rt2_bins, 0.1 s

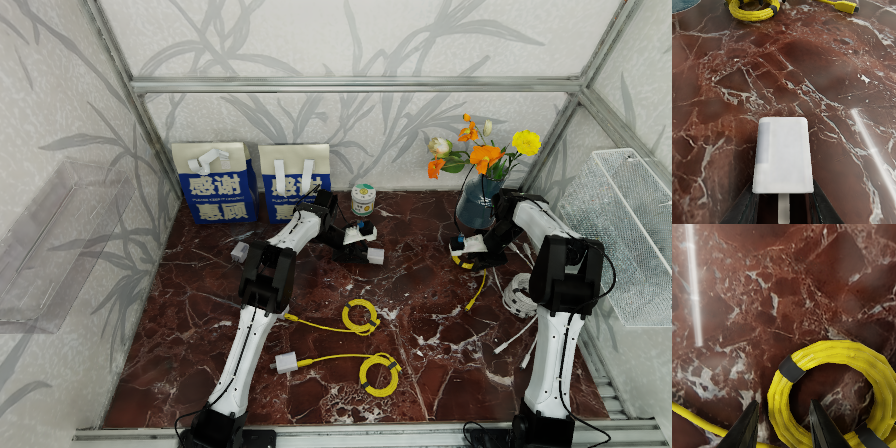R 450 -313 18, -1 26 -96, 100 5 0, 37. L 475 -6 20, -13 -81 -57, -99 15 1, 35. Camera -111 84 875, 63 -1 -77, 0 -100 1

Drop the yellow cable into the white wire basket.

0 128 128 128 128 128 128 152 128 128 128 128 128 128 255
